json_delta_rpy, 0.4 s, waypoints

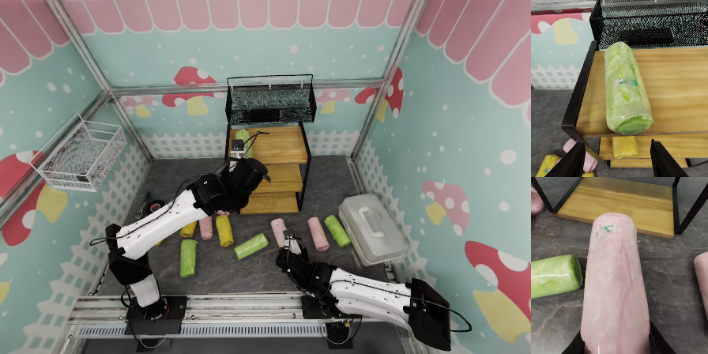R 186 -160 74, 77 22 -60, 28 -96 1, 39. L 337 -7 374, 93 5 -37, 4 -100 -3, 59. Camera -143 -94 893, 64 1 -77, 0 -100 -2

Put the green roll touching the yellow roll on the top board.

{"right": {"position": {"x": 76.6, "y": -19.8, "z": 14.1}, "rotation": {"roll": 4.5, "pitch": -13.8, "yaw": -11.0}, "grip": 0.00}, "left": {"position": {"x": -100.5, "y": 91.2, "z": -109.4}, "rotation": {"roll": 5.4, "pitch": 12.7, "yaw": 8.0}, "grip": 0.74}}
